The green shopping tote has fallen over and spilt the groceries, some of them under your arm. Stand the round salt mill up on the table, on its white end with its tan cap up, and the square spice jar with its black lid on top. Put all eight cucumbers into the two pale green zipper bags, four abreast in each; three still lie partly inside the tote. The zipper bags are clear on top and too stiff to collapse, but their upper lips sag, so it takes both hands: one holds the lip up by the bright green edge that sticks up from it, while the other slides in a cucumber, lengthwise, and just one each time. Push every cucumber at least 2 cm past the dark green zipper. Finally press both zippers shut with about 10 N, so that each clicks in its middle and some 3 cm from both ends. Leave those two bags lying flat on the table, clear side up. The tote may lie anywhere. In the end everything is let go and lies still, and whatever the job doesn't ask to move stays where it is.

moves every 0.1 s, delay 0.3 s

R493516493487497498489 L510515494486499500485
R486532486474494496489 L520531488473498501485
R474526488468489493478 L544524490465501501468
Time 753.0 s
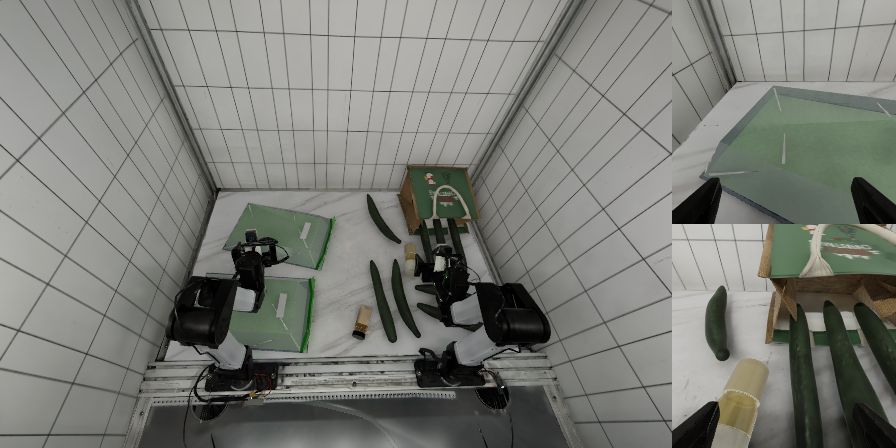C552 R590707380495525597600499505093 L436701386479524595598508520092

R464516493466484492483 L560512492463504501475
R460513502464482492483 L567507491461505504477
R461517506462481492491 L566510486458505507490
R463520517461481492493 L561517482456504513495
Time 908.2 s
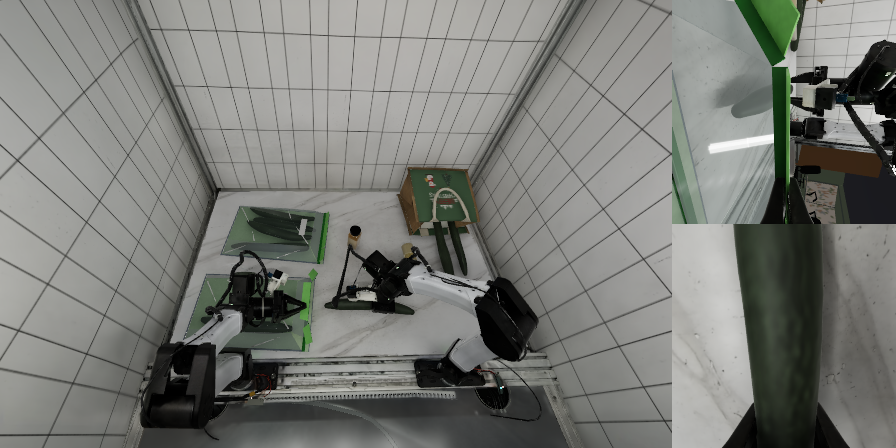C552 R538719336482598502506500600034 L484701329596523513523403499001

R427509501499502515500
R422504499500501523500
R424497495502500532500
R424492494503500539500
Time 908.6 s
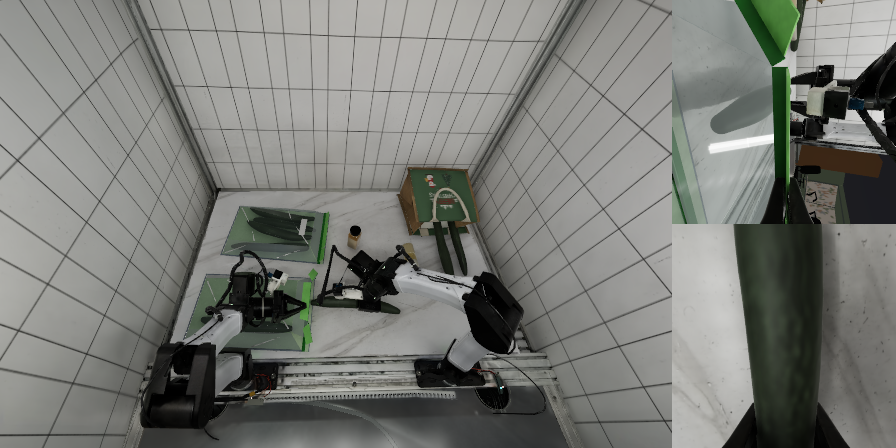C552 R524717337477597503507499600034 L484701329596523513523403499001

R428493489503499542500
R430490485504498543508
R444492487504498535500
R460498491503498525500
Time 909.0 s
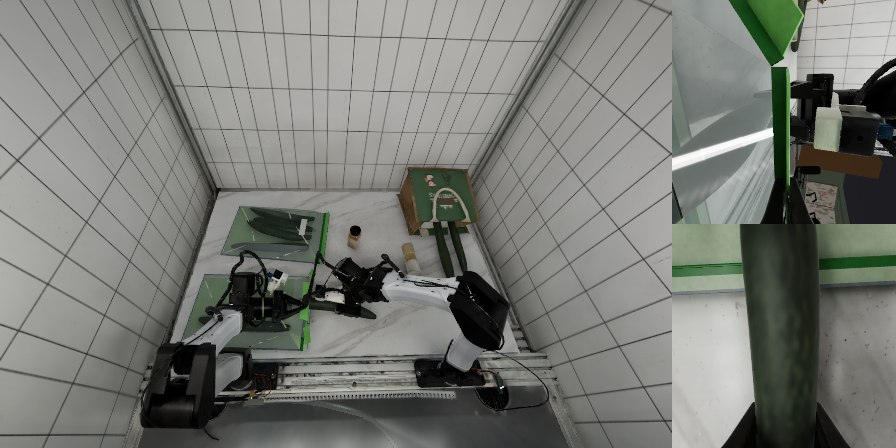C552 R506719334455589504508500600035 L484701329596524513524403500001

R476501497503499515500
R489505500502499507500
R494506500502499504500
R495506500502499503500
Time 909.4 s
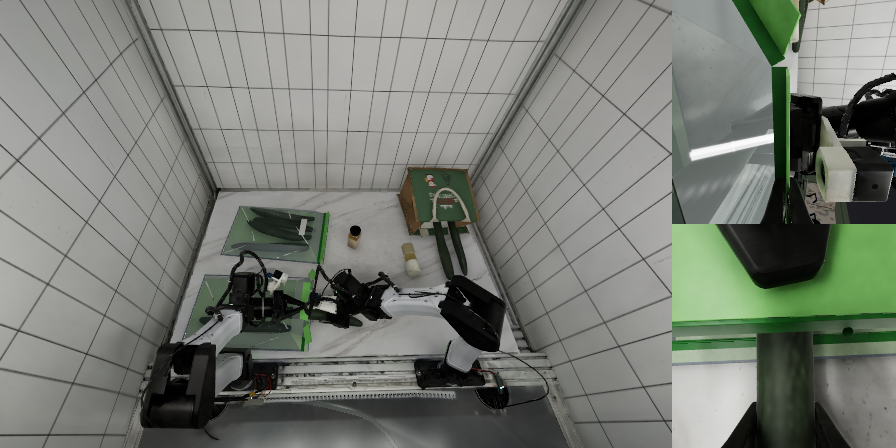C552 R494720328434575503507501600035 L484702329596524514524403500001

R495506500502499503500
R495506500502499503500
R491502499502497506514
R487498498502496508513
R498494495503494513507
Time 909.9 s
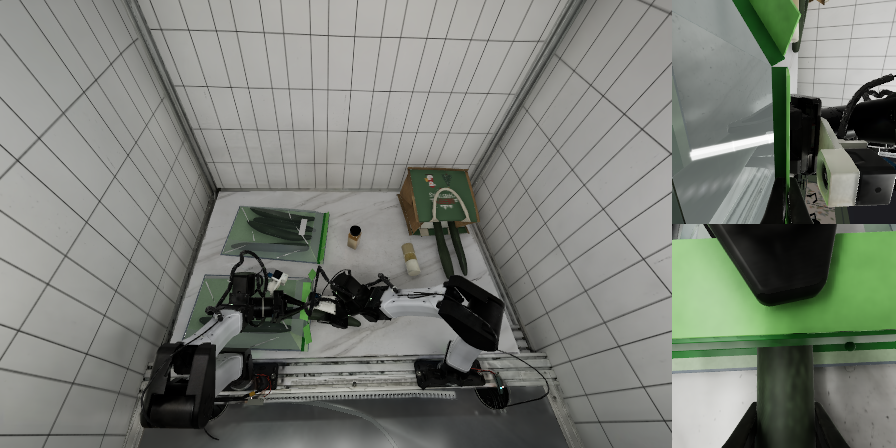C552 R493720328433574504507501600035 L484702329596524514524403500001

R515496492504493515500
R542497488504492519500
R558491488506491523500
R569495488506492523500
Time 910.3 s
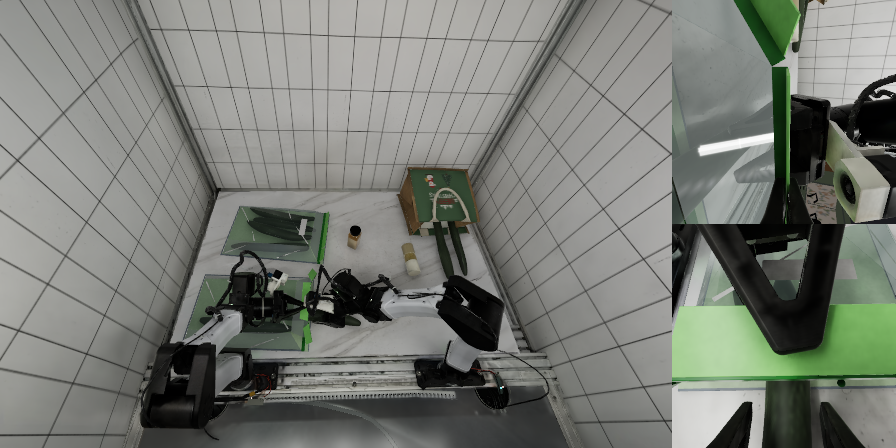C552 R491717327425566502503500600047 L484702329596524514524403500001

R570498487506493522500
R558506494503499514500
R547511498501504506500
R524506500501502503500
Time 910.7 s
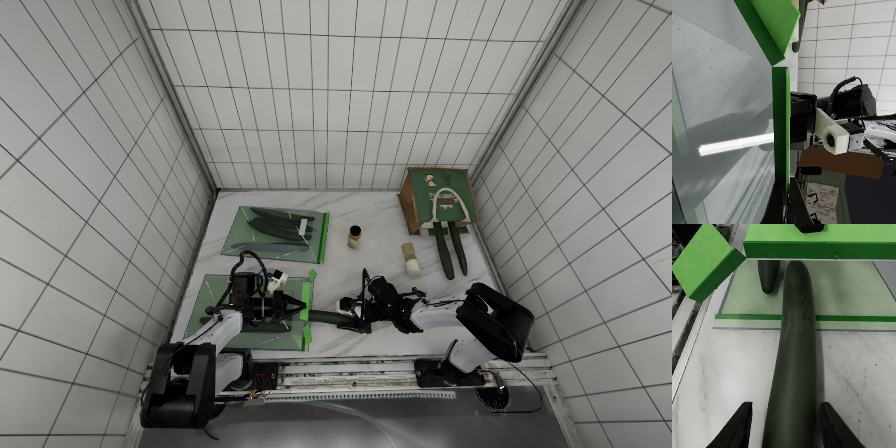C552 R512718325414552500500500600047 L484702329596524514524403500001

R512504497
R505503496
R504505495
R505507495
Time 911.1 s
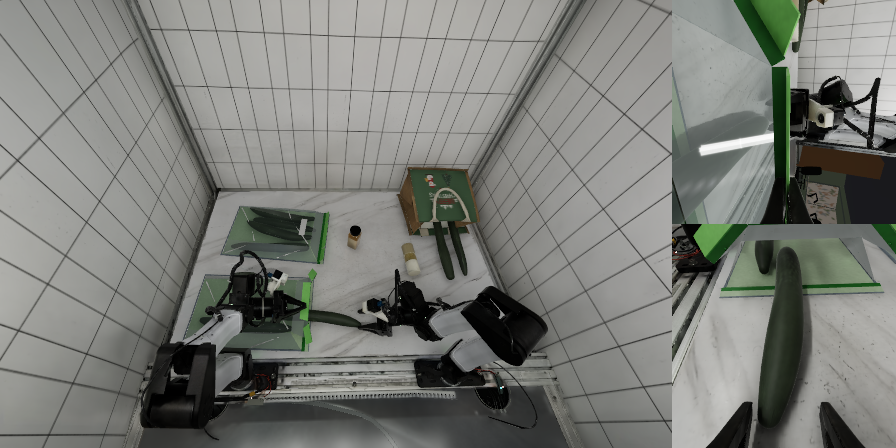C552 R525720325410544504505501600047 L484702329596524514524403500001

R506508496
R505508496
R504506497
R502505498
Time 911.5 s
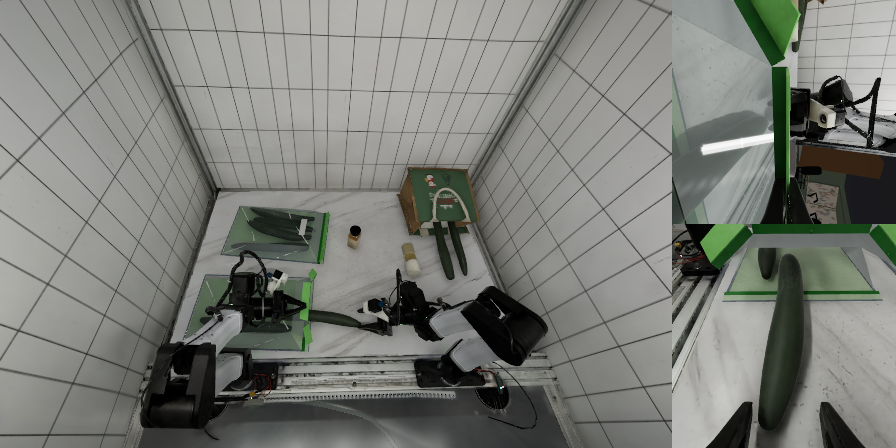C552 R525719325410543503503500600047 L484702329596524513524403499001

R501504499
R501503500
hold
hold
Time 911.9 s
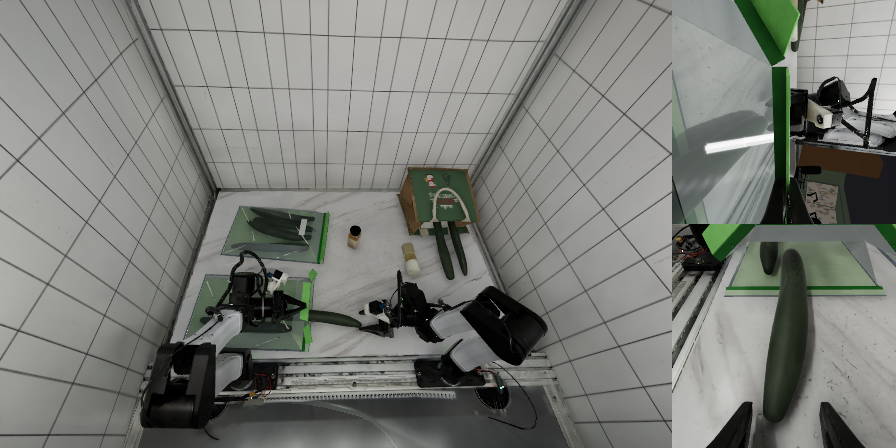C552 R526721324410544503503500600047 L484701329596523513524403499001

hold
R498504503501503497500
R496508504501506494500
R492507503501504494500
R489504500500502496500
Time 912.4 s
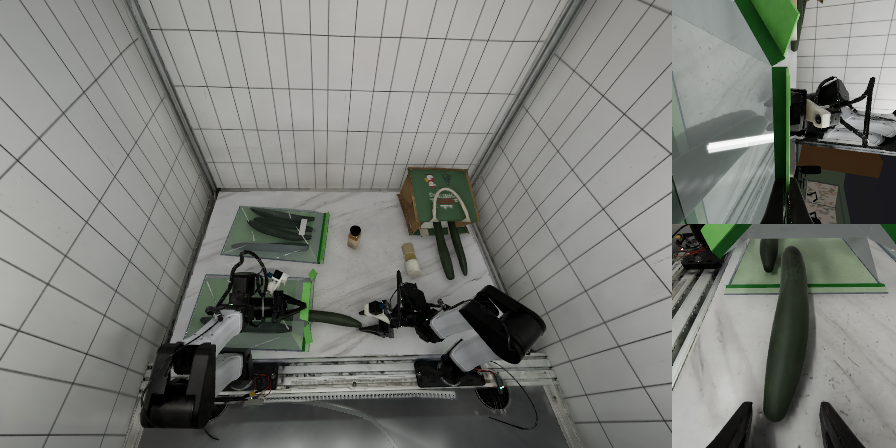C552 R526721324410544503504501600047 L484701329596523513524403499001

R492502500499501498500
R493499500498500500500
R495498502
R495497503
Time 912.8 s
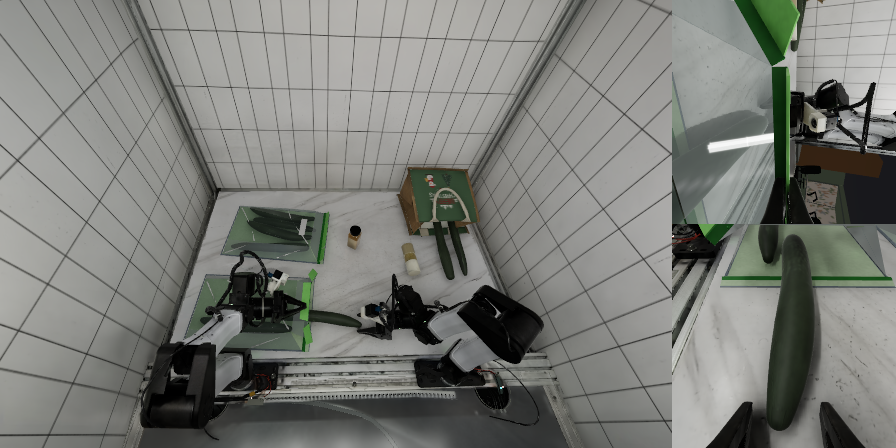C552 R525723323413548504504499600047 L484701329596523513523403499001

R495496503
R495496503
R495496503500500501467
R495496502500500501467
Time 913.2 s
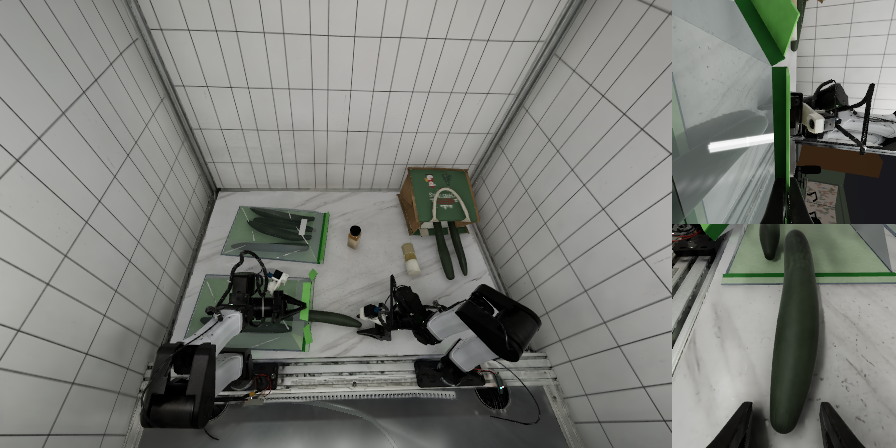C552 R525724323413549504504500600047 L484701329596523513523403499001

R497498501500500500483
R498498500500500500492
R498498500500500500492
R499499501501500500492
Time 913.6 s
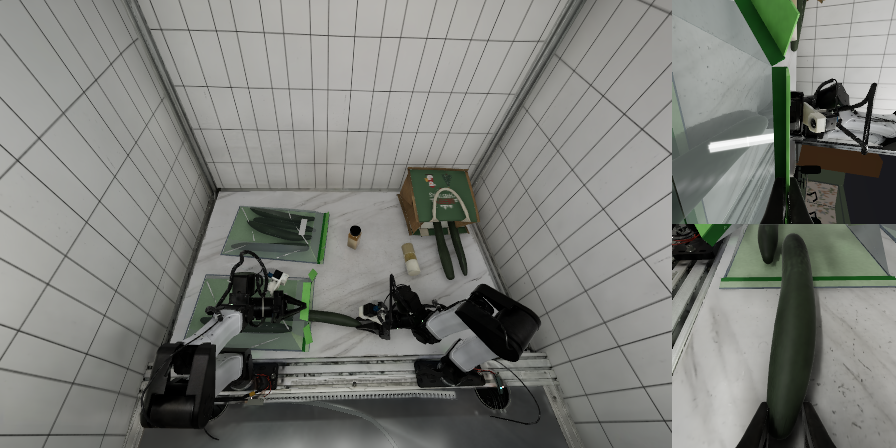C552 R524723323413549504504500600023 L484701329596523513523403499001

hold
hold
R487491509503503505506
R475483517505507510500
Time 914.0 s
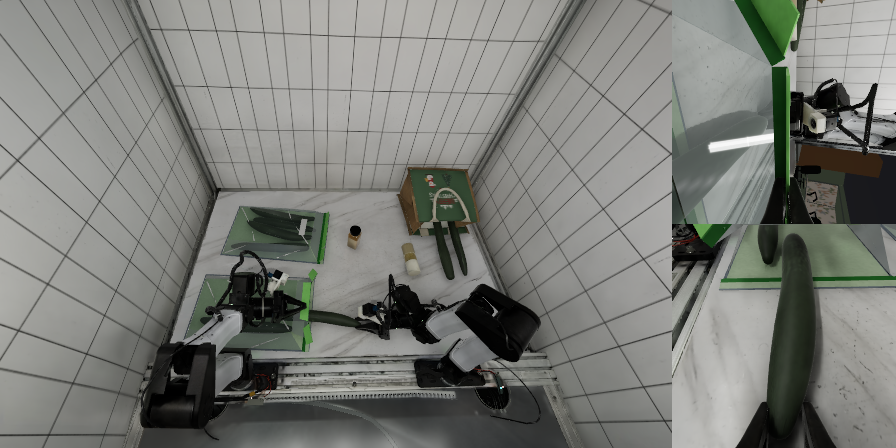C552 R523723323413549503504501600023 L484701329596523513523403499001

R458480517504507513500
R447476517504506516500
R441475515504505518500
R440475513504504518500
R441475512504504518500
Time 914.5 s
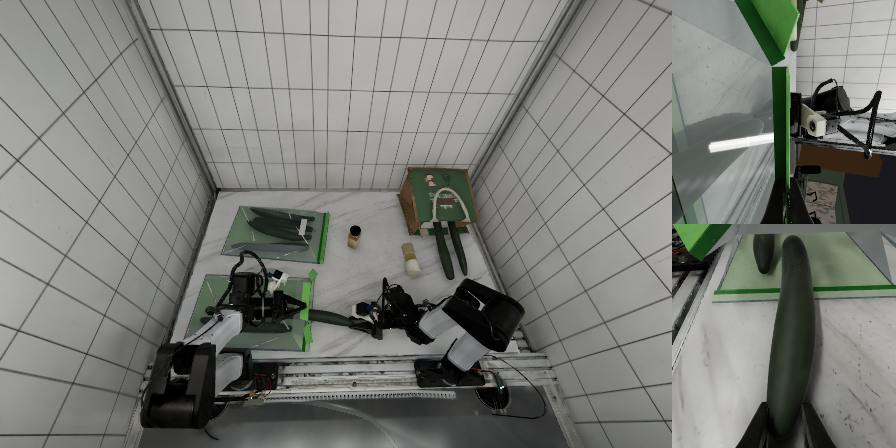C552 R516723324411546505506502600023 L484701329596523513523403499001

R443476511504503518500
R444479510503503517500
R444479510503503516500
R443482509503503514500
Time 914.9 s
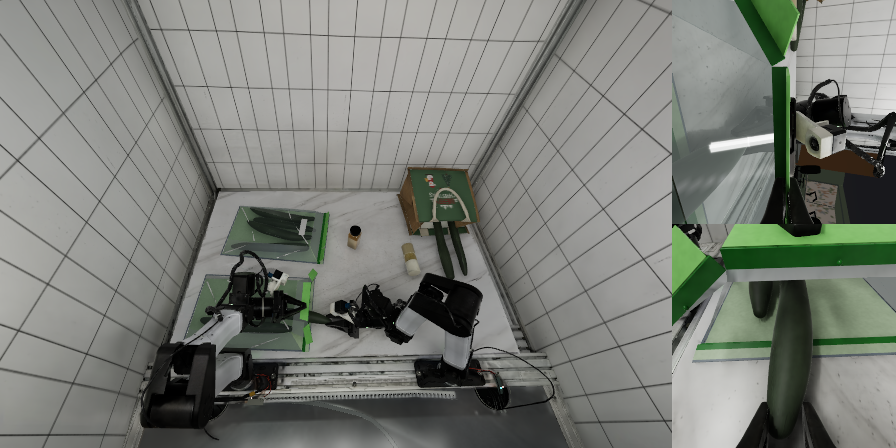C552 R497722325407537505506502600023 L484701329596523513523403499001

R443486508503502513500
R455487506504501512500
R466488504504500510500
R483490501503500507500
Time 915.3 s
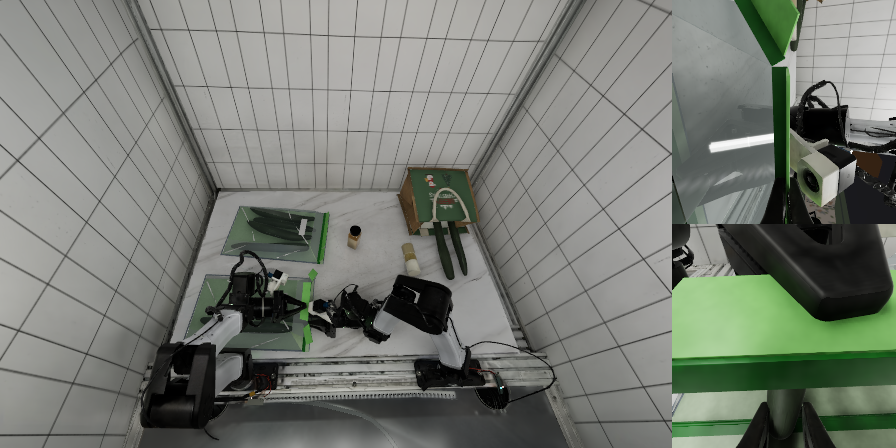C552 R479721325404529504505503600022 L484701329596523513523403499001

R492495499502499505500
R497498499501499503500
R498498499501499503500
R498499499501499503500
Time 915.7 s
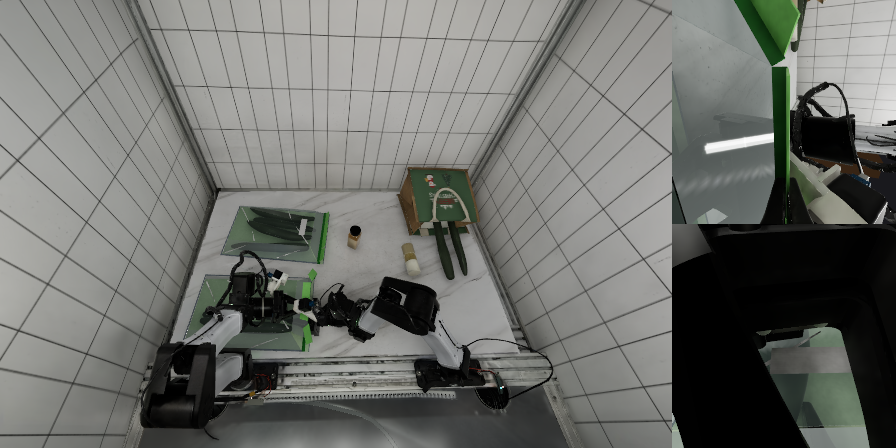C552 R468719326402521504504501600022 L484701329596523513524403499001

R498499499
R498499499501499503514
R499499498501499502510
R500499499501500501505
hold
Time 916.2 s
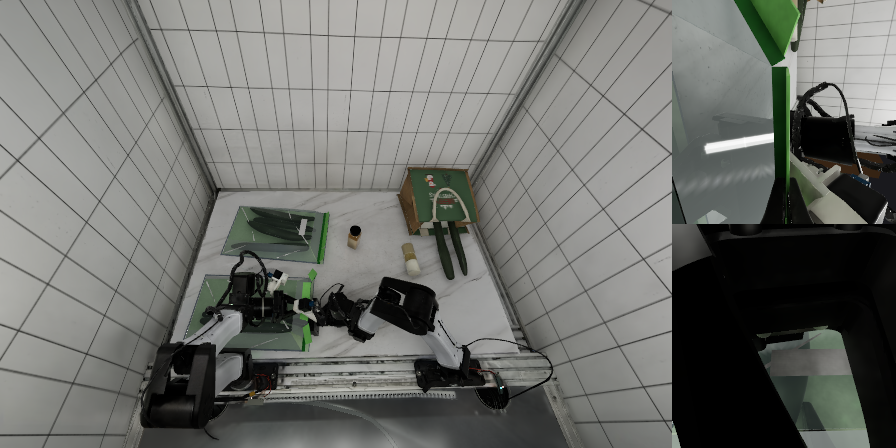C552 R468718326402520504504500600024 L484701329596523513524403499001

hold
hold
hold
hold
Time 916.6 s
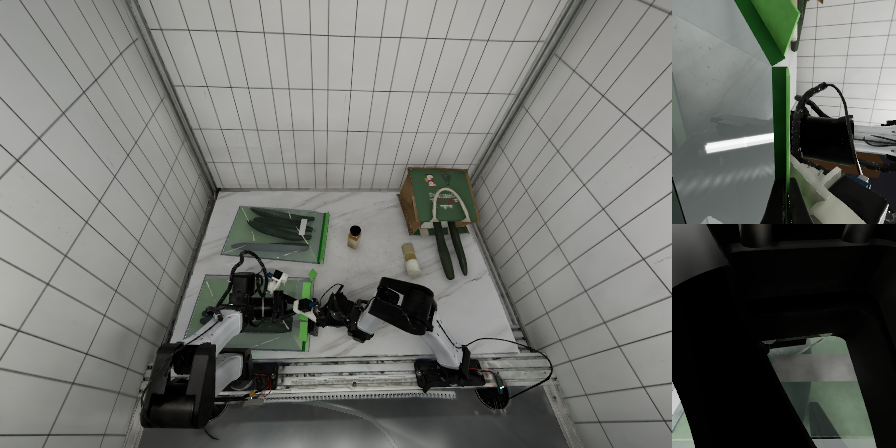C552 R467718326402518503503500600032 L484701329596523513524403499001

hold
hold
hold
hold
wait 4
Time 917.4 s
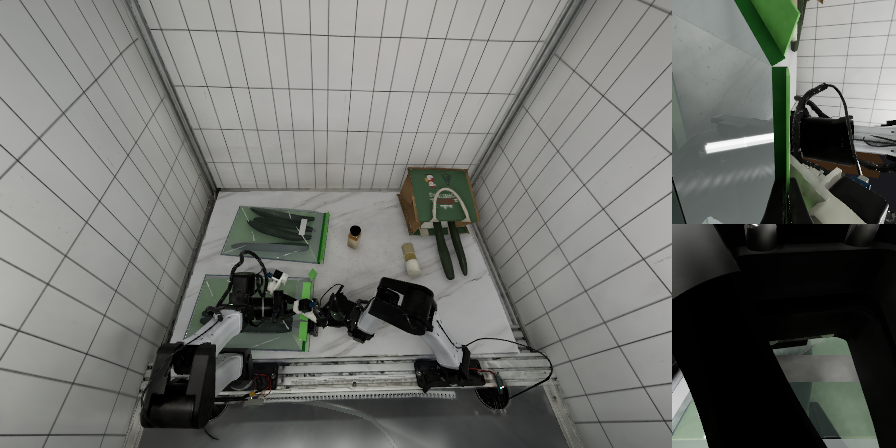C552 R467718326402518503503500600032 L484701329596523513523403500001

hold
hold
hold
hold
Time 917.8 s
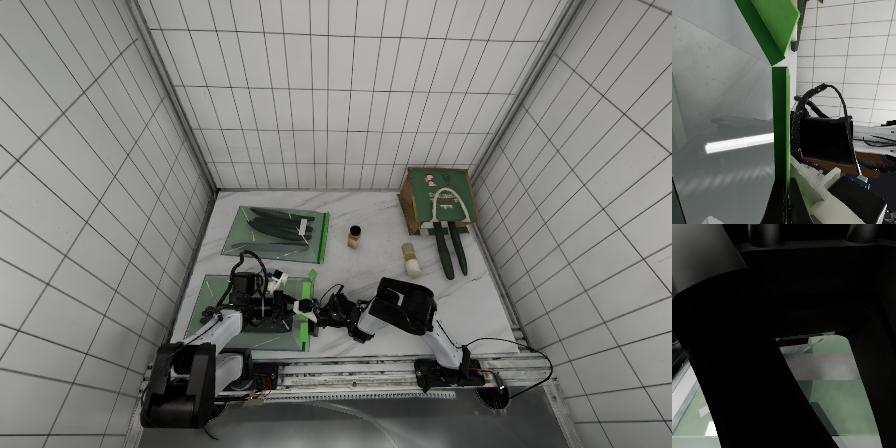C552 R468718325402518503503500600032 L484701329596523513523403500001

hold
R513494495501497502500
R526488491503494505500
R549486492503495504500
R563482494503496504500
R572481505501505499500
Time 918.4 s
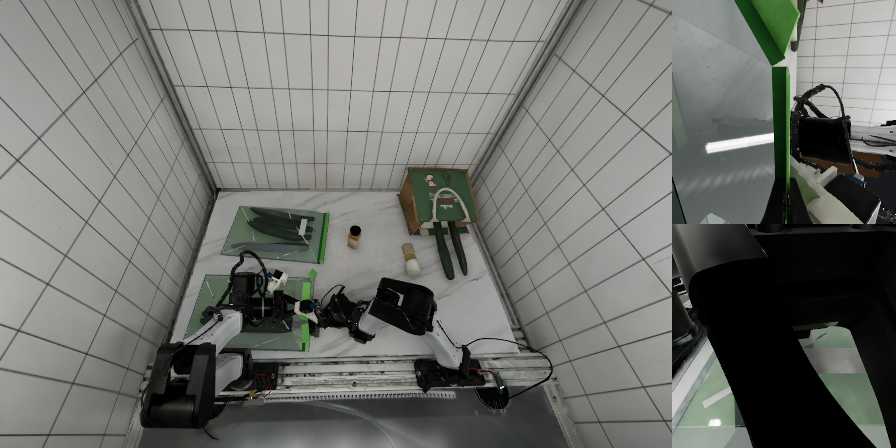C552 R470719325402519503503500600032 L484701329596523513523403500001

R573485513499513494500
R569481520498519492500
R566482527497522489500
R561487537496522489512
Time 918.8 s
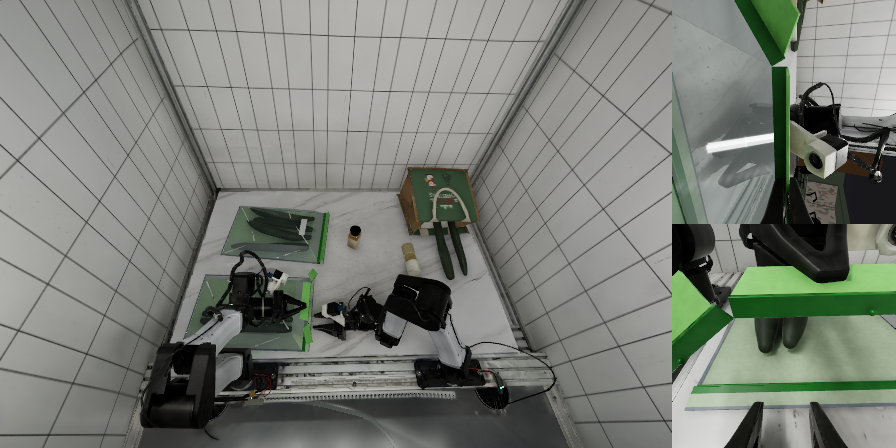C552 R492719324403524505506502600032 L484701329596523513523403500001

R558496542495521489512
R559509544492521488513
R561516541489521487507
R564514536489521488507
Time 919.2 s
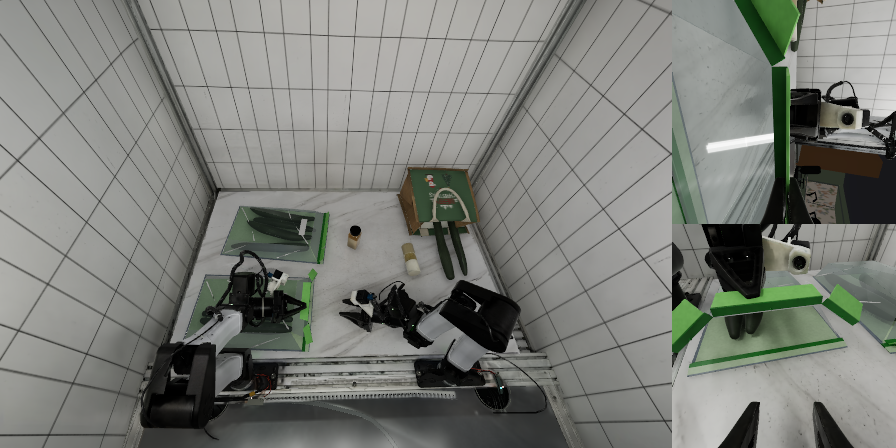C552 R515707336408526530532500595044 L484701329596523513523403499001

R565510531490521490500
R566508525490521491500
R567507521490521492500
R569506518490521493500
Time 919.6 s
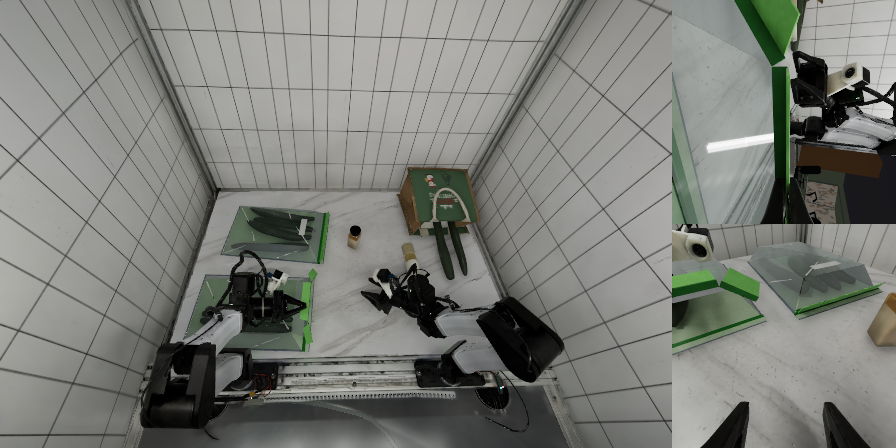C552 R533708351422536551555501584052 L484701329596523513523403499001

R570504517490522494500
R572502515490523494500
R573501513491523495500
R575501508491525495500
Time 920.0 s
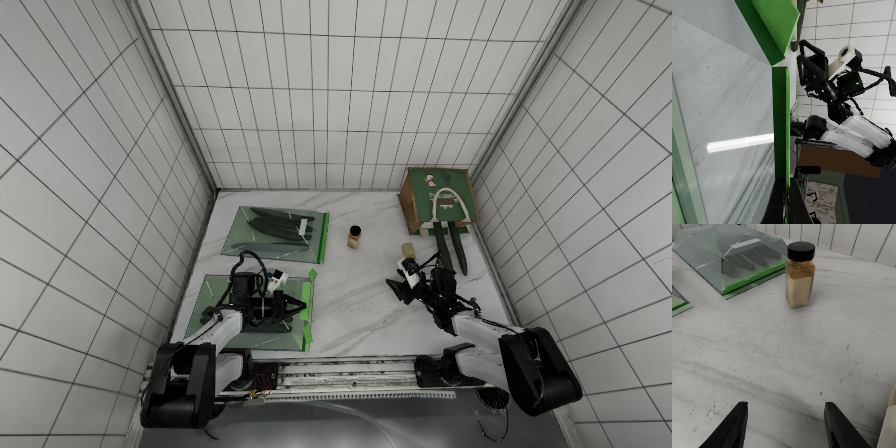C552 R557709360442544568577501564053 L484701329596523513523403499001

R577501505491526495500
R577499502491526496500
R578496503492527496500
R560495504494520498500
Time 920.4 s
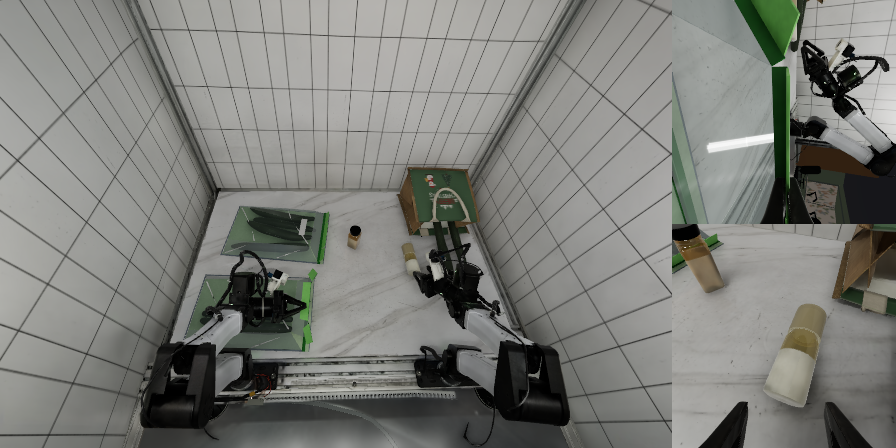C552 R583710365468553578593501537053 L484701329596523513523403499001

R542495504496513500500
R521496503498506501500
R509495502
R503495502
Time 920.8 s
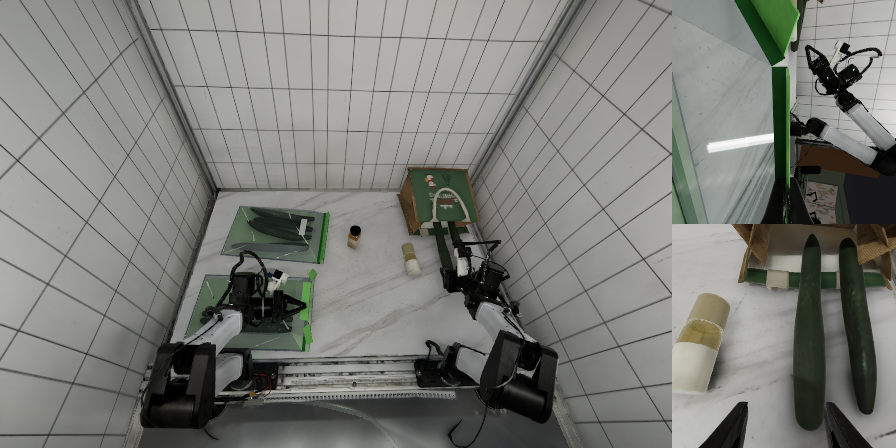C552 R606709367492559581600499510053 L484701329596523513523403499001

R503495502
R503494502
R503494502
R502495502
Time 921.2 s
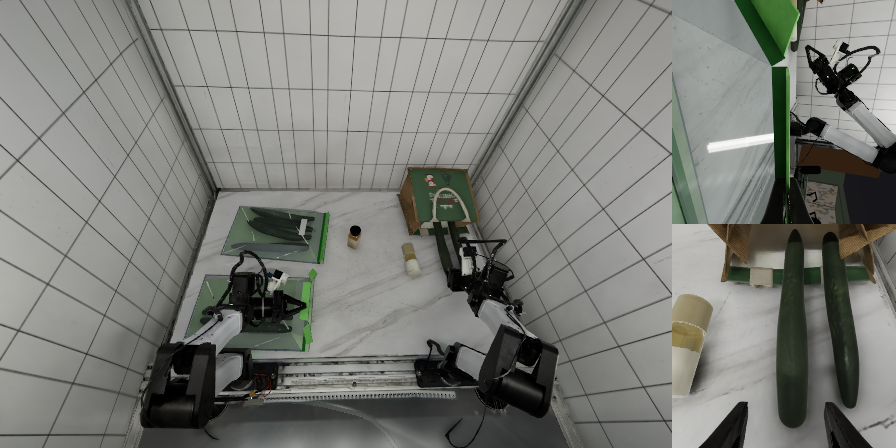C552 R609709367495560580600500506053 L484701329596523513523403499001

R500498501
hold
R498501500
hold
